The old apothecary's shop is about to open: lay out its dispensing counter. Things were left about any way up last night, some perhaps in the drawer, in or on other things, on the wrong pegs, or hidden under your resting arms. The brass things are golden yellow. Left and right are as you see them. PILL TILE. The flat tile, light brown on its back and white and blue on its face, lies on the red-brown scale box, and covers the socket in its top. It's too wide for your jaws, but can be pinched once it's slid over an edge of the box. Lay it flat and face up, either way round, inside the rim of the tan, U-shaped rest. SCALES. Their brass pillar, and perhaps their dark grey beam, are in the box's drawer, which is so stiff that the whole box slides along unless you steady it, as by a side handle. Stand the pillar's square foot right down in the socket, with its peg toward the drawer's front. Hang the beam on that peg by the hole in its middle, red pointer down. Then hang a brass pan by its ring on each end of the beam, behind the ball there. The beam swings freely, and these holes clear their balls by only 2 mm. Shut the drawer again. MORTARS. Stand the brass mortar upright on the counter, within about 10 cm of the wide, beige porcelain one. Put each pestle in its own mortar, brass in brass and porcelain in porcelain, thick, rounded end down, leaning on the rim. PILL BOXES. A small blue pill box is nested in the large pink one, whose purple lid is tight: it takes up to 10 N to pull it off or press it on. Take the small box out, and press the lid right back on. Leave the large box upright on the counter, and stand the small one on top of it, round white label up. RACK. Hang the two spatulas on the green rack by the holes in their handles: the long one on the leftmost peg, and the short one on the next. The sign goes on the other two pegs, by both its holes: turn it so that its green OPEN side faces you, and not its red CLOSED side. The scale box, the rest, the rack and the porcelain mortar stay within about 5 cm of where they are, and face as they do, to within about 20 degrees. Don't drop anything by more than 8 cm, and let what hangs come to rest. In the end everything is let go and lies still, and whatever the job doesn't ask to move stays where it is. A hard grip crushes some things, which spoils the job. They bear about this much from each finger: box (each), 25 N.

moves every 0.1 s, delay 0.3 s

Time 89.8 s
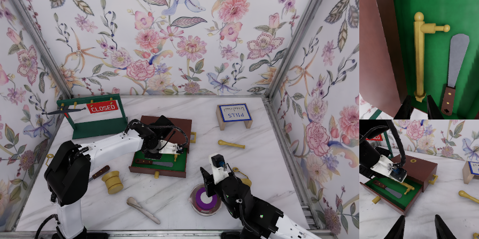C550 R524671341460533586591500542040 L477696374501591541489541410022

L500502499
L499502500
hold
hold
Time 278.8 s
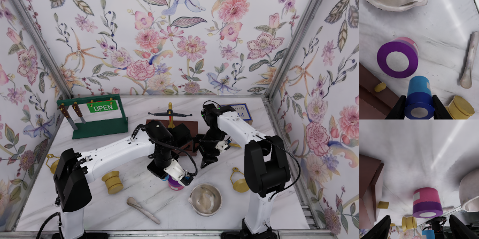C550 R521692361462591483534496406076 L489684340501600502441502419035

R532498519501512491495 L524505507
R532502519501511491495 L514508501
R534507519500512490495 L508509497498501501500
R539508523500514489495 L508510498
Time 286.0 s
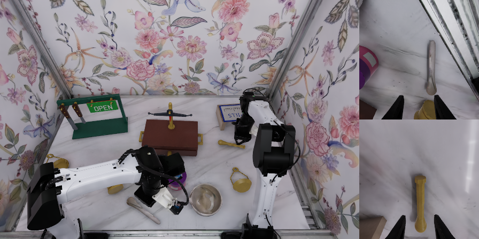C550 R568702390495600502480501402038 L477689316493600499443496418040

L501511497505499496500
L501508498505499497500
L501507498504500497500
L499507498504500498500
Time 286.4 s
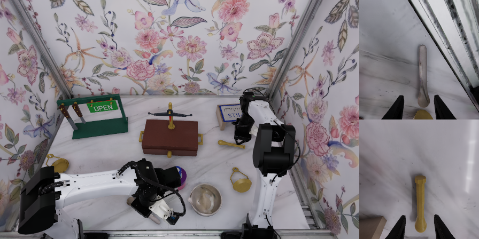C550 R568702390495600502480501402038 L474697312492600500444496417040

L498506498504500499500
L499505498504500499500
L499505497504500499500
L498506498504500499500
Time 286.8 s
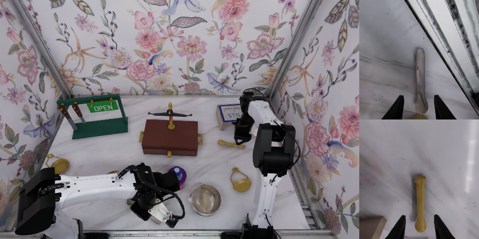C550 R568702390495600502480501402038 L473700311493600501445497417040

L498504499504500499500
L499501501504500498500
L501499502504500498500
L501498502504500498500
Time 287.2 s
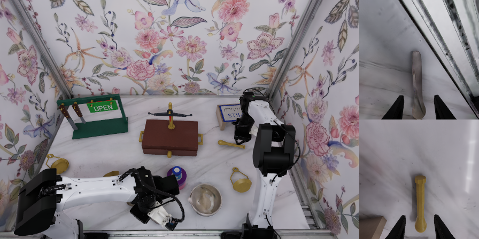C550 R568702390495600502480501402038 L473702309492600501445497417040

L500498501503500499500
L500498501503501499500
hold
hold
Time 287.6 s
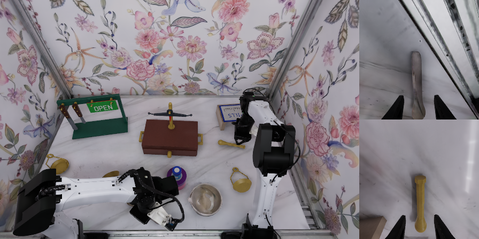C550 R568702390495600502480501402038 L473703309493600502445498416040

hold
hold
hold
hold
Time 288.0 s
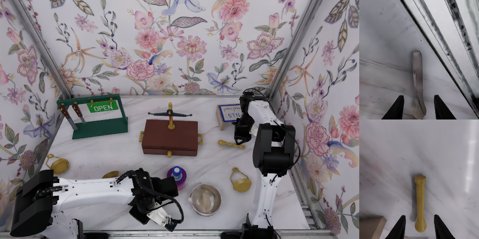C550 R568702390495600502480501402038 L473702309494600504445500417040

L499509500
L499517501500499500500
L500517501
L502516502
L504515503
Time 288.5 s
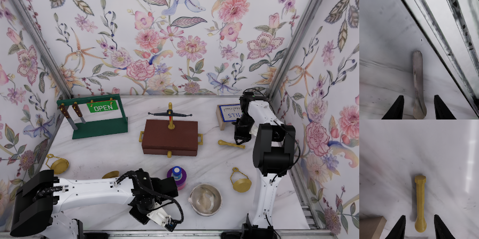C550 R568702390495600502480501402038 L472703309494600504445500417040

L502517503
L501517502
L500516502
L500515502
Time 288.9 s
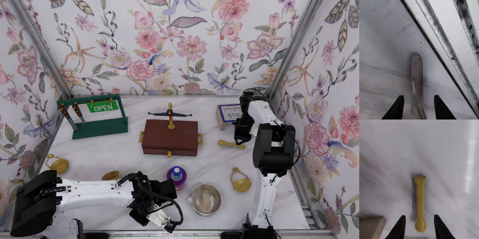C550 R568702390495600502480501402038 L472707309495600505445502417040

L500515502
L500514502
L500511502
L500508502
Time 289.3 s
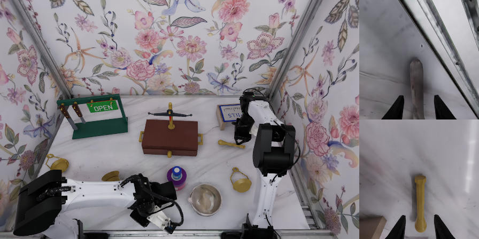C550 R568702390495600502480501402038 L472710309495600505445502417040

L499507501
L498506501
L498506501
L498505500
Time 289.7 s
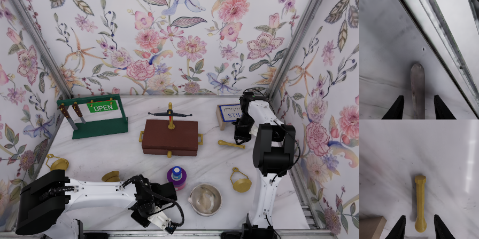C550 R568702390495600502480501402038 L473712310496600505445502417040

L499503501499499501460
L500501501500499500460
L500500501500499500484
L500500500500499500484
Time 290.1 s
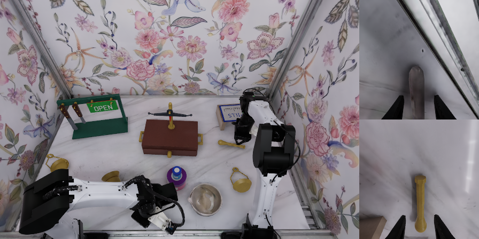C550 R568702390495600502480501402038 L472713310494600505445501417028

L500500500500499500484
hold
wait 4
L500488500
L500475500
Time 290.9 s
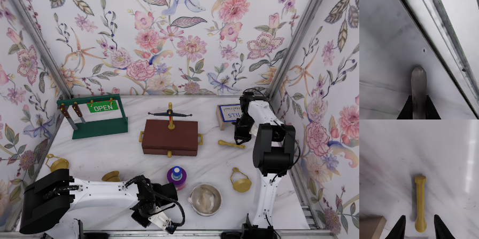C550 R568702390495600502480501402038 L472713310494600505446501416016

L509460499498504497490
L521447499496507493490
L535442497493513488490
L541443494490517486490
L543448491488521486490
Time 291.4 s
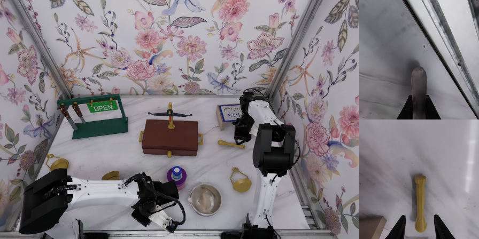C550 R568702390495600502480501402037 L472711310492600504446499416016

L544454490486522486490
L544462488485523487490
L545464487485524486490
L544468486486523485490
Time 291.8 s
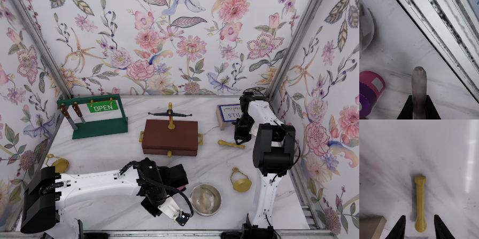C550 R568702390495600502480501402037 L488692311509600498435504424016

L544471486486523484490
L532477487489518487490
L534480488488518486490
L537480487488519485490
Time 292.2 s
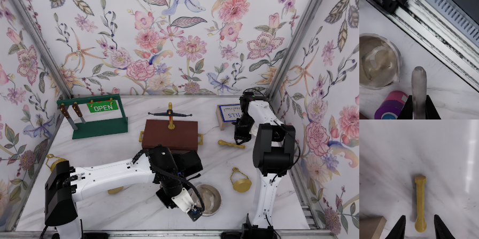C550 R568702390495600502480501402037 L503683310520597483422505437016

L533481489490516486490
L534482489490517486490
L531482488489516486490
L533481489489516485490
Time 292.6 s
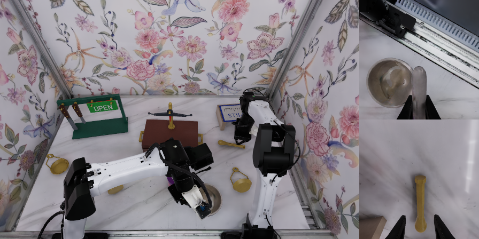C550 R568702390495600502480501402037 L512680309524593472415506447016

L526488489490514487490
L519491488491512489490
L515493488492510490490
L512491490494508491490
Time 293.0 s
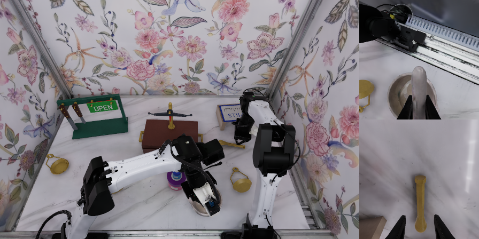C550 R568702390495600502480501402037 L523679309530587461410513459016

L509491492495506492490
L508491493496505492490
L507493493497504493490
L506497493497503494490
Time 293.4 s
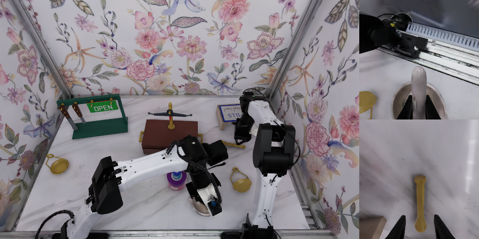C550 R568702390495600502480501402037 L526681308530584455408514464016

L505500493496503494490
L505498493496503494490
L506492493497503494490
L506488494497503493490
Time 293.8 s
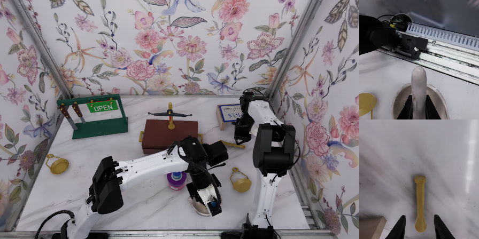C550 R568702390495600502480501402037 L527683308530584455407514465016

L505488494497503494490
L505488493497503494490
L505488493497503494490
L505488494497502494490
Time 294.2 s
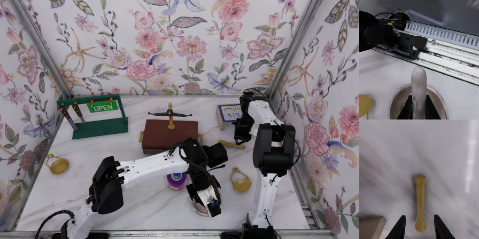C550 R568702390495600502480501402037 L527685308530584454407514465016

L504490496498502495490
L502491497499501497490
L501493499
L500494499
